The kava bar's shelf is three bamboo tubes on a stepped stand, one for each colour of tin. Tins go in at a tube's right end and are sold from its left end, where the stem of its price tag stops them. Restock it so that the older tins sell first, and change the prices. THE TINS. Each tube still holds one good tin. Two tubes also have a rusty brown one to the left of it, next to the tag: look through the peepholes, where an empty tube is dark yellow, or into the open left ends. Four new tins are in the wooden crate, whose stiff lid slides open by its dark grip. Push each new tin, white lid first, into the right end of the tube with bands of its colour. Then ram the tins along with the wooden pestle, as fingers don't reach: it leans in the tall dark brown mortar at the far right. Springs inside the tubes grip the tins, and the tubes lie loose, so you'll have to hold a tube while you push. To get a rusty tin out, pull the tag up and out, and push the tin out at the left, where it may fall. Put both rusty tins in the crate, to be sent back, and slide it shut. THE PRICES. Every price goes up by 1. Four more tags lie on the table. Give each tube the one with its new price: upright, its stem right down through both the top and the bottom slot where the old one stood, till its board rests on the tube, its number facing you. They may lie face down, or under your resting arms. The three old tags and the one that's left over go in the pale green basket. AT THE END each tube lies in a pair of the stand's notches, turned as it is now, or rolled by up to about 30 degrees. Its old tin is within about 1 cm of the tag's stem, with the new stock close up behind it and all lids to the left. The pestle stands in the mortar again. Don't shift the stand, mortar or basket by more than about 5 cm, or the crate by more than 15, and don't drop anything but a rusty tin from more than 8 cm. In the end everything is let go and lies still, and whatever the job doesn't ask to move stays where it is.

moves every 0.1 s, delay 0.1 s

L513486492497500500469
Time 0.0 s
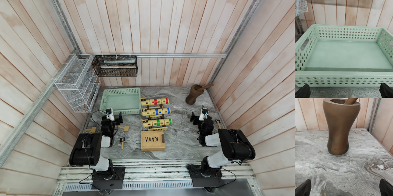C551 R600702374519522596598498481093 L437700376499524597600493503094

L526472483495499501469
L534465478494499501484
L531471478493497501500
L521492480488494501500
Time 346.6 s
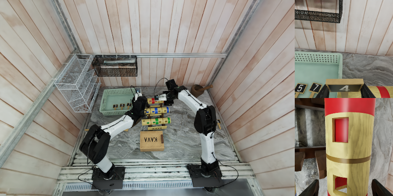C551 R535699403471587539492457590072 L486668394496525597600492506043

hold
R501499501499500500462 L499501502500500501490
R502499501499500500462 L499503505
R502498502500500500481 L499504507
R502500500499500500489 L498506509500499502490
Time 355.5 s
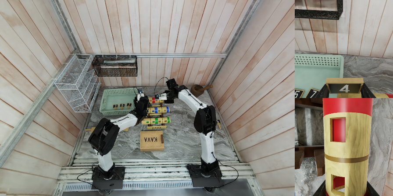C551 R536699405472587539494458590046 L487675401491521597599496510043

L503545499487503506490
L503545499487503506490
L503545499487503506490
L503545499487503506490
L503545499487503506490
L504545499487503506490
L503545499487503506490
L503545499487503506490
L503545499487503506490
L504545499487503506490
L504545499487503506490
L500500500500500500490
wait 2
L500502500
L500498501500500499490
L500494502501500499490
L500489502502500498490
L500484502503500497490
L500484502503500497490
L500485502503500497490
L500485502503500497490
L500485502503500497490
L500485502503500497490
L500485502503500497490
L500485502503500498490
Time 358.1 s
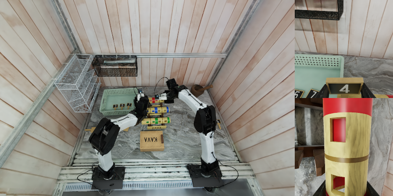C551 R536699405472587540493457590046 L487675401491521597599496510043

L500485501503500498490
L500486501503500498490
L500486501504500497490
L501487501504500497490
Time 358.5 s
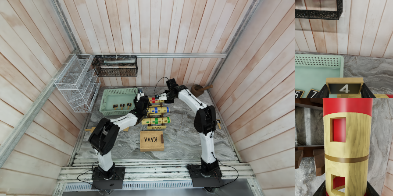C551 R535699405472587540493457590046 L488675401492521597600497509043

L501488500503499498490
L500492500503499498490
L500500498
L500509497
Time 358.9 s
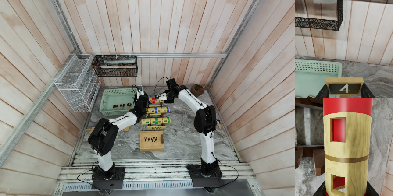C551 R535699405471587540493456590046 L488668402493515599599492509043

L500513497496500502490
L500513497496500503490
L500513497496500503490
L500513497496500503490
L500512497497500503490
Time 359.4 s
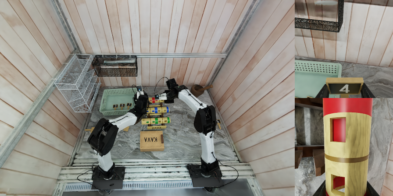C551 R535699405471587540493456590046 L487669402492516598599492509043

L500509498497500502490
L500505499
L501502500
hold
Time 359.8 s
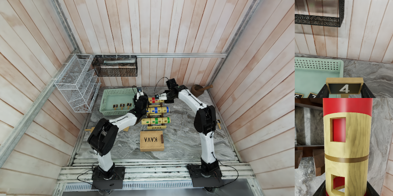C551 R535699405471587540493456590046 L487671402491518598599494510043

hold
L501499501
L501498501
L501498501
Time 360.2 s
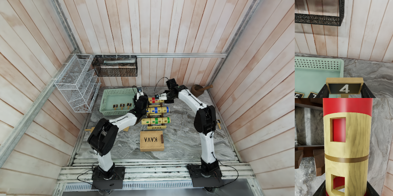C551 R535699405472587540493457590046 L487672401491519598599494510043

L501498501
L501498501
L501498501
L501498501
L502497498502501500490
L503496495
L503495493503502500490
L503494492503502500490
L501496491503502500490
L501496491503502500490
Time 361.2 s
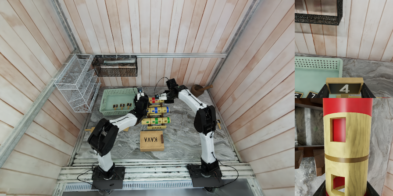C551 R535699405472587540494457590046 L488672401492519598599495509043

L500495492503501500490
L500495494503501500490
L499494495503501500490
L498494496
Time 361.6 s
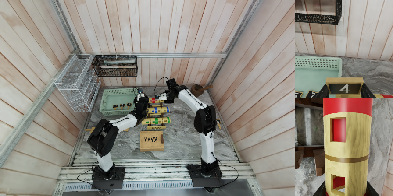C551 R535699405472587540494457590046 L488673399493518598600495508043

L499494496
L499494496
L499494497
L500496498
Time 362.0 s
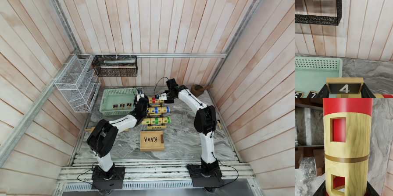C551 R535699405472587540494457590046 L488671399493517598600495508043

hold
hold
L501502500
hold
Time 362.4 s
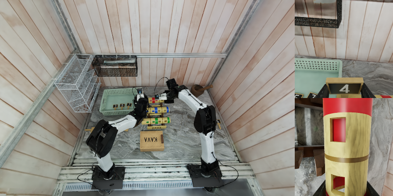C551 R535699405472587540494457590046 L488671398494515599600494507043

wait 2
L499504501
L497506501499499501490
L497509502498499501490
L498511503
L498514503497499502490
L499517504496499502490
L499522505495499503490
L499527506493499503490
L500531507492499504490
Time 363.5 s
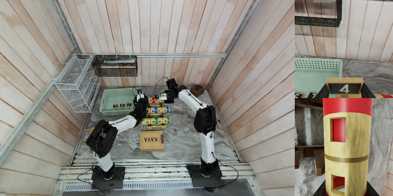C551 R535699405472587540494457590046 L488672398494516599600495507043

L500533508491500504490
L501533507491500504490
L502535507491500504490
L501536507491500504490
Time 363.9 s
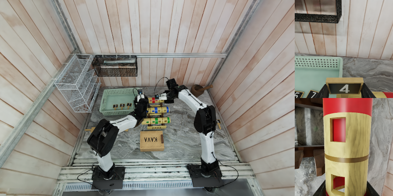C551 R535699405472587540494457590046 L488674399493517598600496508043

L501539507490500505490
L501542506489500505490
L501544506488500506490
L501547506488500506490
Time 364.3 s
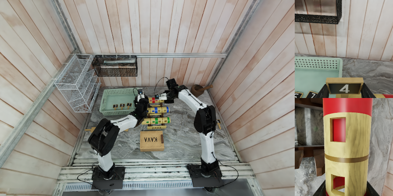C551 R535699405472587540494457590046 L488674399492517598600495508043

L502548505487501507490
L501546504487501507490
L502546504487501507490
L502546503487501507490
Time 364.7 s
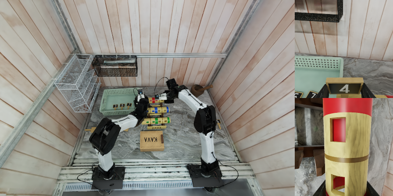C551 R535699405472587540494457590046 L488675400491517598599496510043

L502546503487502507490
L502546503487502507490
L502546503487502507490
L503545502487502506490
L502545502487502506490
L502545502487502506490
L502545502487502506490
L502545502487502506490
L503545502487502506490
L503545502487502506490
L502545502487502506490
L500500500500500500490
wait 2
L499502501
L498502500500501500490
L499502499501502501490
L499502498501503501490
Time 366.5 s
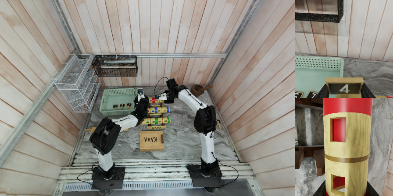C551 R535699405472587539494457590046 L488675400491516598599496510043

L499502498501503501490
L499502499
hold
L500502499
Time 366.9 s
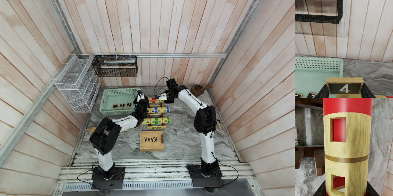C551 R535699405472587540494457590046 L488675400492514599600495509043

L500503500
L500506500498501502490
L500508500498501502490
L500510500497501502490
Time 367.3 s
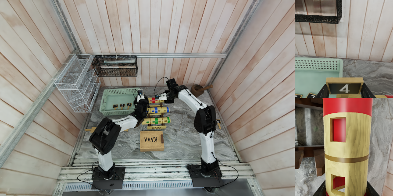C551 R535699405472587540494457590046 L488675400493514599600496508043

L500512500497501502490
L500515500496500502490
L501517501496500503490
L502519500495501503490
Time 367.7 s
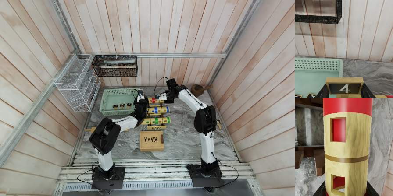C551 R535699405472587540494457590046 L488675400493514599600496507043

L503521500495501503490
L503524500494501504490
L503526501494501504490
L504528501493501504490
L504530501493501504490
L504532501492501505490
L504535502492501505490
L504537502491501505490
L504540502491501506490
L504542503490501506490
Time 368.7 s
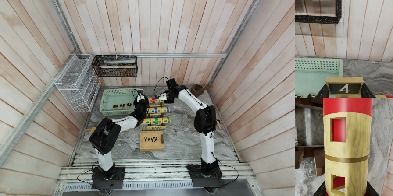C551 R535699405472587540494457590046 L488675400493514599600496507043

L505545503490501506490
L504546503489501506490
L505546503489501506490
L505546502488501506490
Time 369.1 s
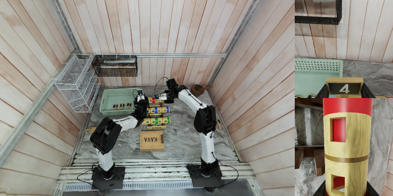C551 R535699405472587540494457590046 L488675400493512599600496508043

L505546502488501507490
L505546502488502507490
L505546502488502507490
L505546502488502507490
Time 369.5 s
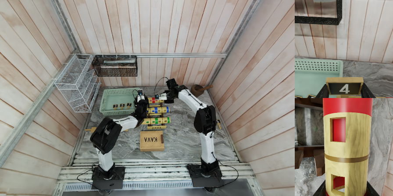C551 R535699405472587540494457590046 L488675400492512599600496508043

L505547502488502507490
L505546502488502507490
L505546501488502506490
L505546501487502506490
L505546501487502506490
L505547501487502506490
L505546501488502506490
L500500500500500500490
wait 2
L501503500
L499499502500500499490
L498495503501499499490
L498490503502499498490
L498485503503499498490
L498485503503499498490
L498486503503499498490
L499486503503499498490
L498486503503499498490
L498486503503499498490
L498486503503499498490
L498486503503499498490
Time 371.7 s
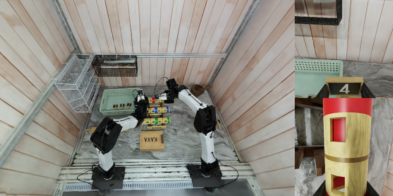C551 R535699405472587540494457590046 L488675401492512599600496508043

L498486503503499498490
L498486502503499497490
L498487502504499497490
L498487502504499497490
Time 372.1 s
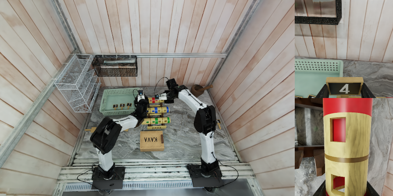C551 R535699405472587540494457590046 L488675401492513599600497508043

L498487501504499497490
L498487501504499497490
L499488501504499497490
L498490501503499498490
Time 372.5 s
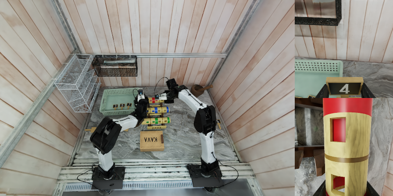C551 R535699405472587540494457590046 L488674401493512599600496508043

L499496500
L503509496
L504517496496501503490
L504518496495501503490
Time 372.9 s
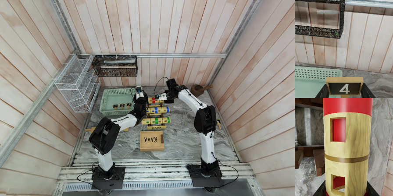C551 R535699405472587540493457590046 L487667402492506600599491509043

L502517497495501503490
L502516497496500503490
L502514498496500503490
L502511499497500502490
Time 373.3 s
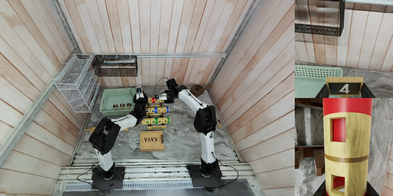C551 R535699405472587540493457590046 L487669402492507599599492509043

L501509500
L500507500
L500506500
L501505501
